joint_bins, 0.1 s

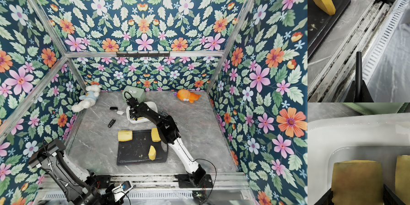R joints 42 147 130 -47 9 29, 462 78 29, 42 18 -89, 22 -97 -10, 68. L joints -133 64 36 -47 -39 -68, -58 85 92, 32 -57 -76, -87 -50 1, 9. Camera -112 -63 889, 63 0 -78, -1 -100 -1

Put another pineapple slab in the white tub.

128 129 131 125 128 128 226 128 128 128 128 128 128 1
